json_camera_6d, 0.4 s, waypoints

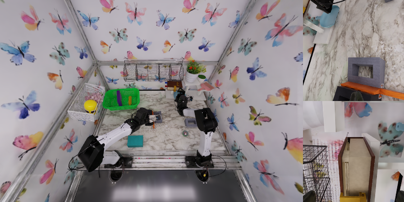R 275 -87 980, 12 -75 65, 0 66 76, 91. L 19 129 807, 62 -8 78, 19 98 -5, 0. Camera 888, 0 -64 -77
{"right": {"position": [0.275, -0.087, 0.980], "rotation": [0.993, 0.091, -0.078, -0.001, 0.656, 0.755], "gripper": 0.091}, "left": {"position": [0.019, 0.129, 0.807], "rotation": [0.763, -0.183, -0.620, 0.195, 0.980, -0.049], "gripper": 0.000}}

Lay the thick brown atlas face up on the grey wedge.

{"right": {"position": [0.275, -0.094, 0.987], "rotation": [0.995, 0.074, -0.062, -0.001, 0.654, 0.757], "gripper": 0.092}, "left": {"position": [0.019, 0.129, 0.806], "rotation": [0.763, -0.183, -0.620, 0.195, 0.980, -0.049], "gripper": 0.000}}
